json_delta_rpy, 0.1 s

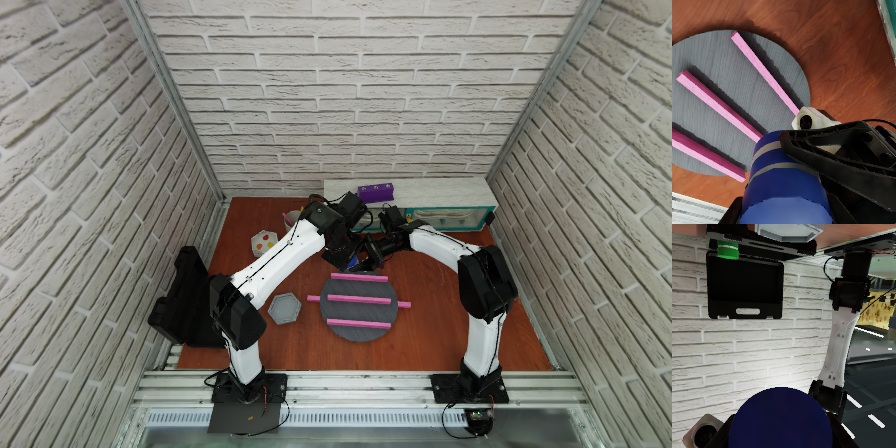R 298 25 186, -36 92 -16, -92 -38 -10, 44. L 291 28 216, 19 -27 -94, 74 -60 32, 44. Camera -117 65 879, 63 0 -78, 0 -100 0

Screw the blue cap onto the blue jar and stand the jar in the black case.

{"right": {"grip": 0.45}, "left": {"position": {"x": -0.1, "y": -0.6, "z": -0.2}, "rotation": {"roll": 1.9, "pitch": -2.2, "yaw": -8.5}, "grip": 0.37}}
